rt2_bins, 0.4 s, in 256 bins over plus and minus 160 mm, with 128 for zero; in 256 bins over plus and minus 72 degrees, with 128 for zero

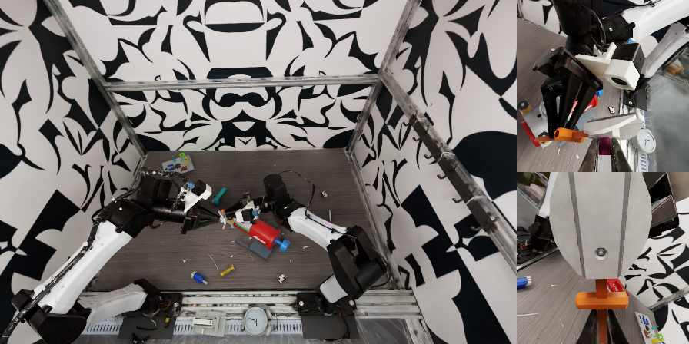R 226 30 252, -19 98 -11, 73 22 64, 7. L 180 54 310, 3 -90 -44, -93 -19 31, 10. Camera -133 -87 921, 62 1 -78, 0 -100 -2

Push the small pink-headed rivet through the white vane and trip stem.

0 128 128 128 128 128 128 255 129 124 128 128 128 128 255
